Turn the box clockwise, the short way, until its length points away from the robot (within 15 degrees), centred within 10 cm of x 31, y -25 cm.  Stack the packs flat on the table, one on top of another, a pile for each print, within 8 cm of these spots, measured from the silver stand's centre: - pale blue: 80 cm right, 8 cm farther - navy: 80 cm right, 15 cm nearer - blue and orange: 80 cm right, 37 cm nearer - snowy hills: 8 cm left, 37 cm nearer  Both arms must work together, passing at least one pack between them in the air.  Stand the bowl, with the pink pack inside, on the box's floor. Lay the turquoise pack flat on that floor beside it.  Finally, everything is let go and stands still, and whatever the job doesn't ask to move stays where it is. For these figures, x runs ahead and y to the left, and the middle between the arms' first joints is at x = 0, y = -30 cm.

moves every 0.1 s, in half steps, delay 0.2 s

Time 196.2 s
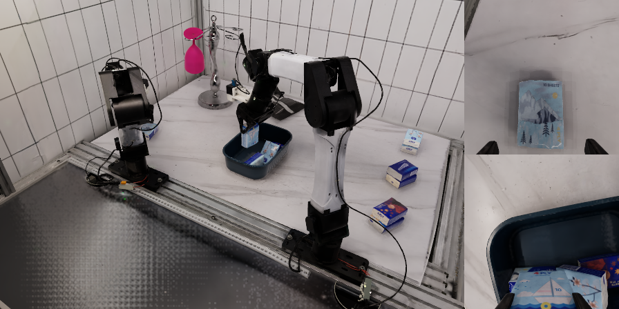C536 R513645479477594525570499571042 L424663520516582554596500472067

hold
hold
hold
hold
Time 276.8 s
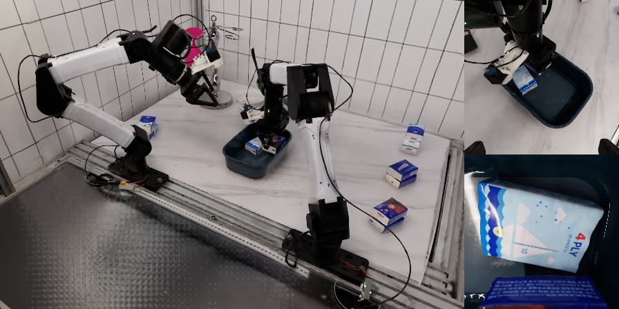C536 R534667497502600502556497583063 L489621482575565513516501401088

R506452472491498498500
R509490469487498497500
R506496479491498498500
R504496488
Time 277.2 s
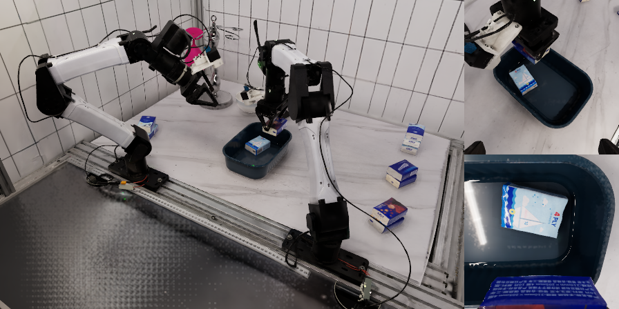C536 R534653497502600503556496583063 L489621482575565513516501401088

R502496491
R502496494
R500496497
R500496500
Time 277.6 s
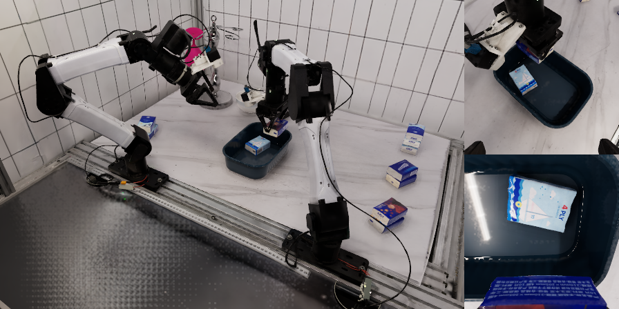C536 R534653495502600501556498583063 L489621482575565513516501401088

R500496503
R500496503
R499496504
R499496504
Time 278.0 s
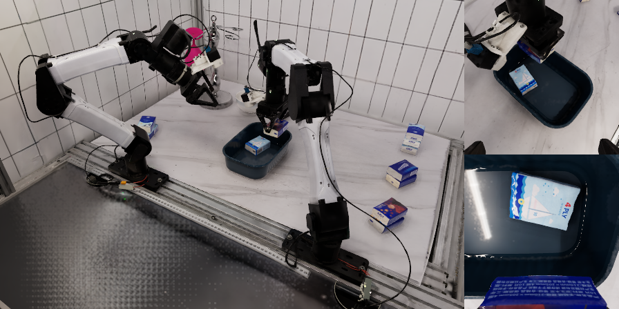C536 R534653495503600500555498583063 L489621482575565513516501401088

R499496504
R500496503
hold
hold
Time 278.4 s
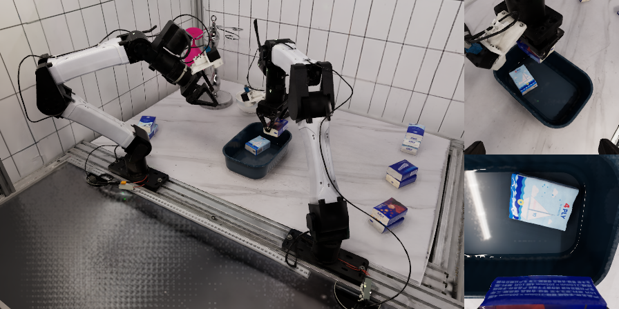C536 R534653495502600501555498584063 L489621482575565513516501401088

hold
R520500477500504500500 L513510523499494504460
R540500455500508500500 L525520547498488509460
R536500457500508500500 L523518543500490507462
R544494463504510501500 L529520550498488509482
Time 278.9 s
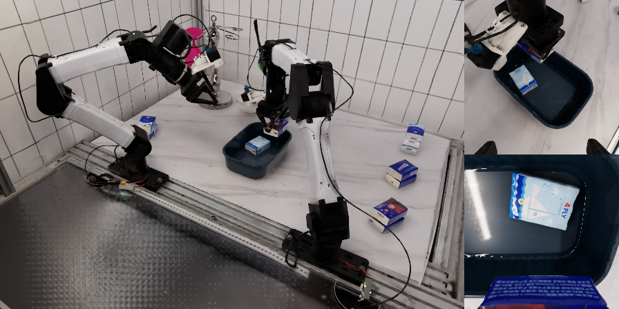C536 R535653493503600500555499583063 L489621483574566513517501402060

R547500465508510503500 L531516554500488507491
R557510445503512502500 L536516568500484510500
R545506461504510501500 L530510553501488506500
R543502467507508500500 L530514556501488508500
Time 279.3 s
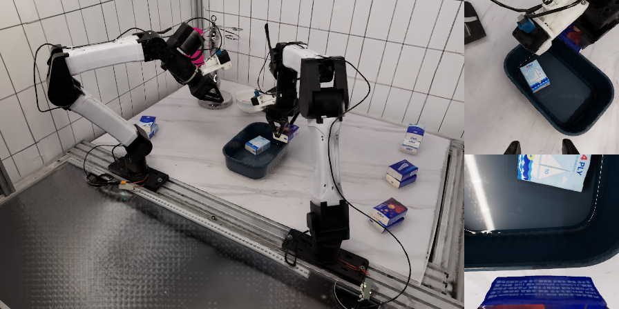C536 R543652484502600498560500580063 L493626491568571517525499403032

R544506463506508502500 L528516562501486508500
R554512443502510501500 L534518577501482511500
R546508457503508500500 L527518561503486510500
R546506460503508500500 L525520559501484511500
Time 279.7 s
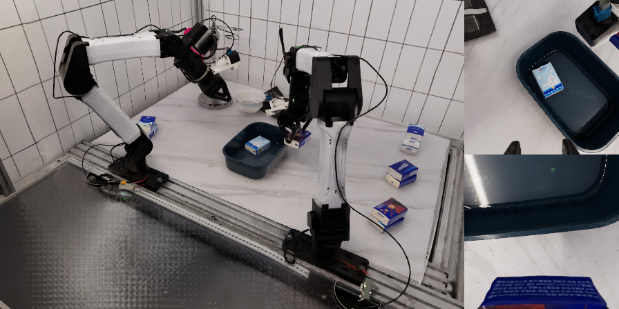C536 R551652476502600499564499577063 L499630499562576520532499405032

R547508455503508500500 L527518563501482511500
R556512440500510500500 L533522578500478513500
R546510452500508500500 L524522564500482510500
R545508454503506500500 L520526563499482512500
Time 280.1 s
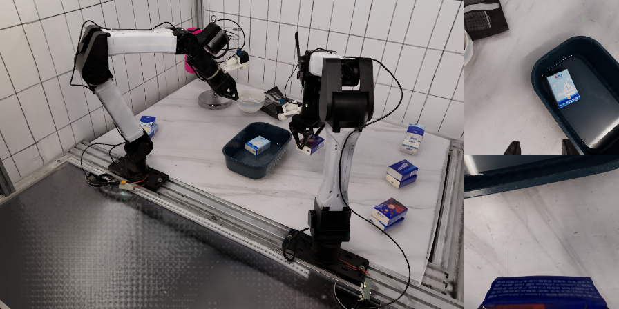C536 R559652468502600500568499573063 L504633508556579523538500408032

R546510452501506498500 L523524565499480512500
R556514437500508500500 L530526576498478516500
R546510452500508500500 L519528560499480514500
R545512451500506500500 L515532559498480516500
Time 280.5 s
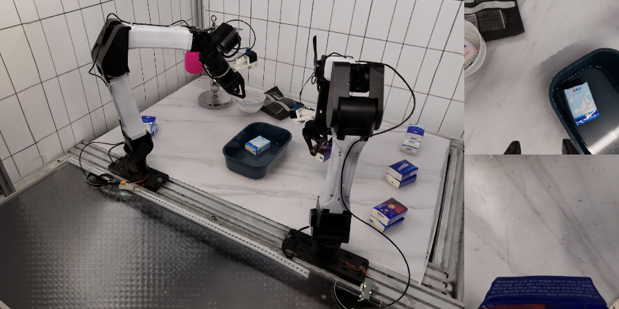C536 R567651459502600501572498569063 L510636518550582527545501411032

R545512448498504499500 L513532563497478518500
R553516435497506500500 L520536576495476519500
R543512450 L509536557494480518500
R543512447497504500500 L504542554493480520500
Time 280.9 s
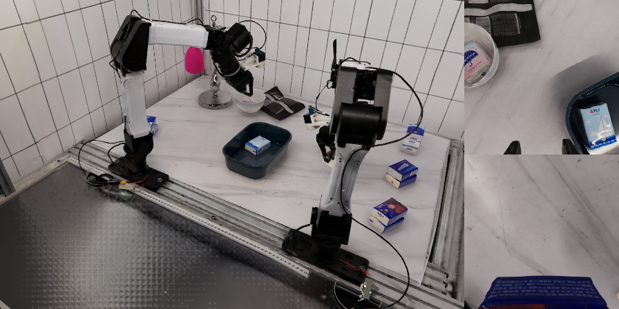C536 R575651451502600501576498565063 L516639527544585530553503415032

R544514443497504500500 L506542555494480521500
R552516429496506502500 L515542569493476522500
R540514445 L504544554494480521500
R537514448496502502500 L498548552492480524500
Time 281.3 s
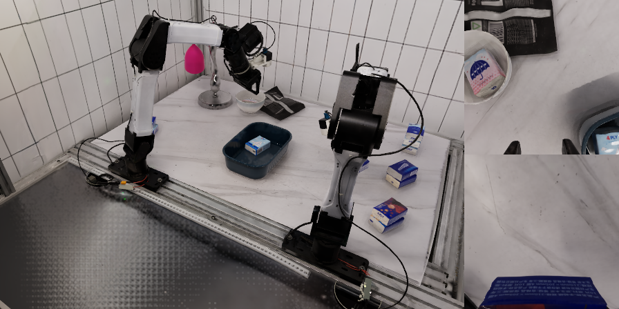C536 R584651443502600502580497560062 L522642537537587533559505420032

R539516442495502504500 L497548553492478524500
R549516429495506504500 L509546567492476524500
R537514442495504504500 L497548550492480524500
R533520444495500504500 L487552540489480524500
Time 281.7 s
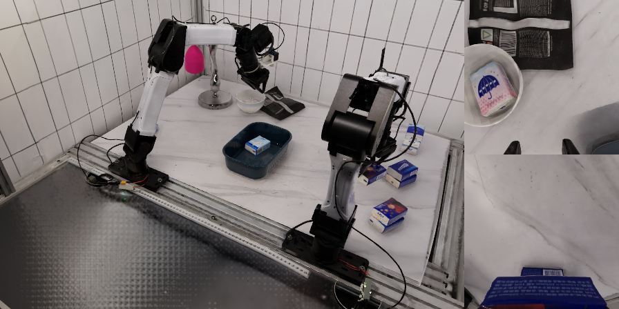C536 R592651434503600503584496555063 L527646546530589535566507425032

R531526443495500504500 L482548534488482526500
R536530440495502504500 L489542537490482523500
R535526448498502503500 L484548533490484523500
R522534469 L470548512489488524500
